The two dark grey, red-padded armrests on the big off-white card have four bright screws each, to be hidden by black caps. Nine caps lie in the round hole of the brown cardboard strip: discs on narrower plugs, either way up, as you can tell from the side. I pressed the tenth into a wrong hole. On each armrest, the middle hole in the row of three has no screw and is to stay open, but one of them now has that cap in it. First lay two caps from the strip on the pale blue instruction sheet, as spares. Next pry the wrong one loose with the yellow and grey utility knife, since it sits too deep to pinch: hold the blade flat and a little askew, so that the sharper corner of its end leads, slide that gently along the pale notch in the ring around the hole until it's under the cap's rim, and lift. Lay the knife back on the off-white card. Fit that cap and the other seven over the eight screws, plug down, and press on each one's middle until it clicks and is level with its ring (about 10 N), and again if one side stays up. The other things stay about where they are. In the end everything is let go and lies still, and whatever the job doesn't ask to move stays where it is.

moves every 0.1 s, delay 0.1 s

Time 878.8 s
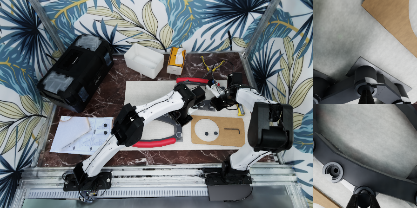C561 R572711368476591533583502556016 L526711341500600499558499419000

L507481498501503498500
L508483495500504498500
L527486490502512491500
L545489485503519484500
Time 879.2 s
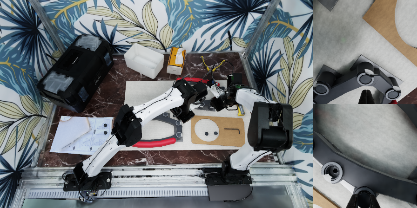C561 R572711368476591533583502556016 L528704342504600502558499418000

L559493480505527477516
L568494480508532470516
L571492483509534466520
L578478489512534459509
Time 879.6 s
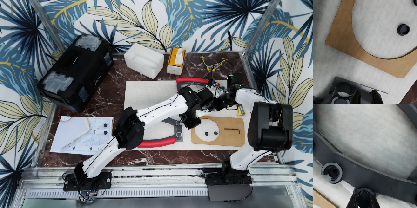C561 R572711368476591533583501556016 L540709335517598498538492408018

L585475493513531457505
L583480491512529459500
L574489490510524466500
L563501490508520473500
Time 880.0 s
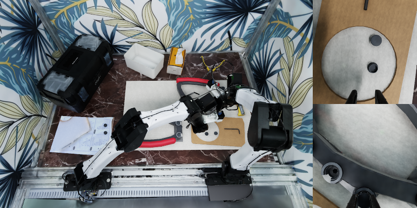C561 R572711368476591533583501556016 L558710332546589497509492401024

L547511492506514482500
L535513494505511487500
L526499497504507489500
L523486499504506489500
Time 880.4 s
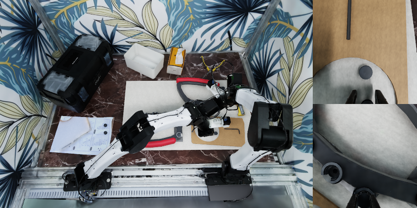C561 R572711368476591533583501556016 L567717330555583493497494400024

L521482500504504489500
L518484499504504491500
L516487499503504492500
L515488498503504493500
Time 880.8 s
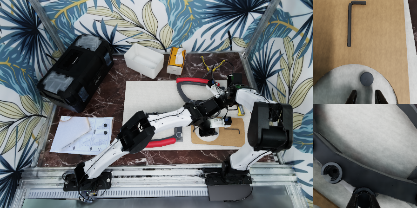C561 R572711368476591533583501556016 L569716330558581494495495400024

L513489498502503494500
L510492499502502495500
L504499499
L501502500
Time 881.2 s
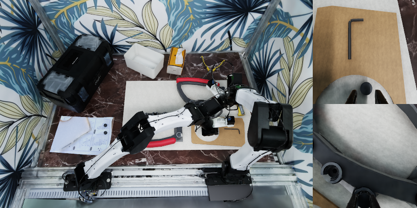C561 R572711368476591533583501556016 L573713330563578494492498400024

L498504500
L497505500
L497505500
L497505500
L497505500
L497504500
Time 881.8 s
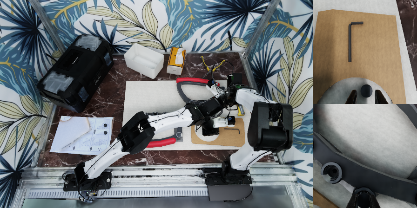C561 R572711368476591533583501556016 L573713330563577494492499400024

L498503500
hold
hold
hold
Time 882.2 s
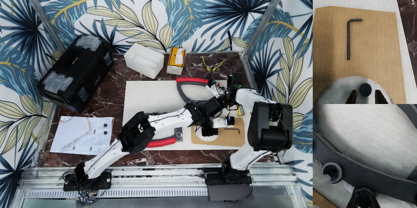C561 R572711368476591533583501556016 L573714330563578494492498400024

R500500500500500500514 L502505500
R500500500500500500507 L504510500
R500496500 L504514500
R500491500 L504515500
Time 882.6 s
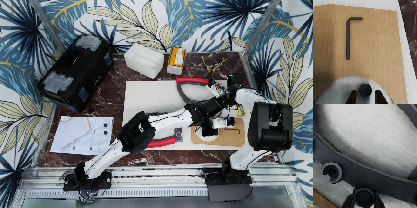C561 R572711368476591533583501556025 L573716330562578493492498400024

R500489500497500498500 L504507500
R501487501495500496500 L504501500
R501487503489500491500 L504499500
R500491502482500488500 L503499500
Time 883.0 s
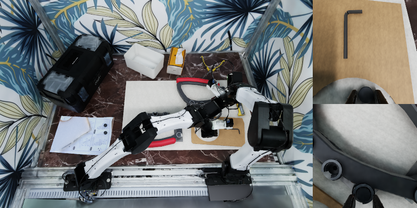C561 R572710368478593530583501555023 L573719330562578493492498400024

R499497497476500485500 L502500499
R501499491473501484500 L502500499
R504499487476501486500
R505498484479501488500
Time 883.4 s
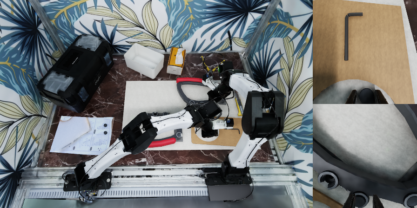C561 R571709373491599514583500556023 L574718330563577494492498400024

R505499483485501491500
R503500486490501494500
R501499490494500497500
R501498494497500498500
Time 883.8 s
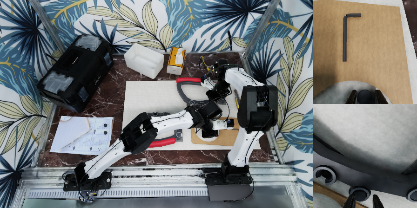C561 R572710370499600501583500555023 L574718329563577493492498400024

R500498496
R500497496
R499498496
R499497496
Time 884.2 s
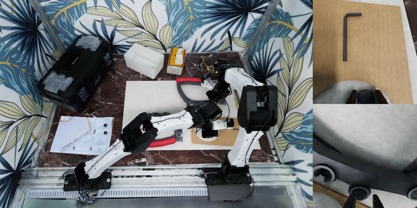C561 R573710370500600500584500555023 L574718330563578494492498400024

R499497497
R499497498
R499497500
R499497501
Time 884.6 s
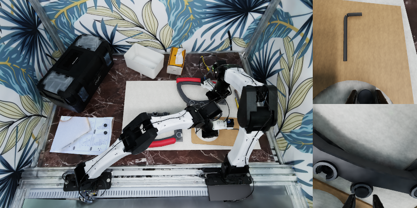C561 R572710368501600498583500555023 L574718330563578494492499400024

R500498502
R500499502
R500499502
hold
hold
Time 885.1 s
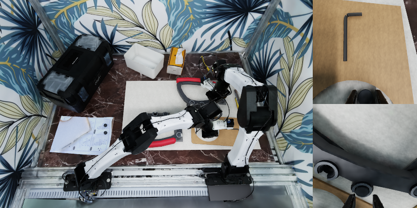C561 R572709369501600499583500555023 L574718330563578494492499400024

hold
hold
L500500501500500500486
L500500501500500500486
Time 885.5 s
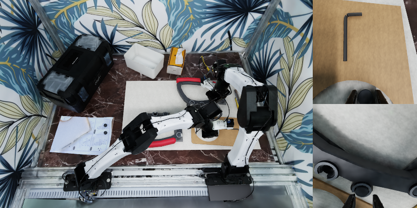C561 R572709369501600499583500555023 L574718330563578494492499400021

L500500500500500500492
L500500500500500500494
L500500501500500500494
L500500500500500500494
R500500500500500500477 L500500500500500500504
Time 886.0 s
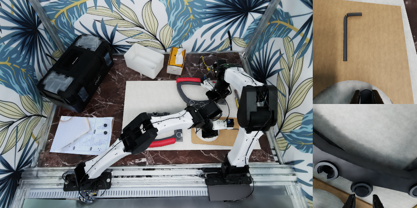C561 R572709369501600499583500555023 L574718330563578494492499400016

R500500500500500500477
R500500500500500500492
hold
hold
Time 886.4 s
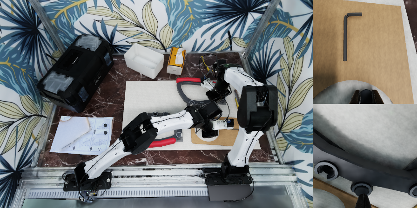C561 R572709369501600499583500555000 L574718330563578494492498400016

hold
R499502500 L499496501
R498504500 L498492502
R498506500 L498486502
R498508500 L498480500
R499511498 L495470501500499500500
R499513496498500500500 L492460503
R499523487493500500500 L478451507501495498500
R499530481489500500500 L464442511501492498500
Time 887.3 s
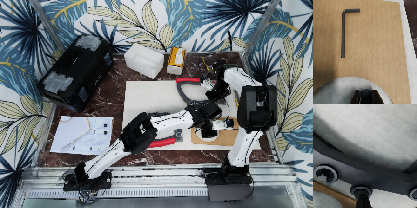C561 R572710369501600500583500555000 L572718329560579493492497400016

R500538473486500500500 L453441517502488496500
R500542467483500500500 L453443524504485493500
R499541467483500500500 L445457527504482493500
R499540468484500500500 L439468528504480494500
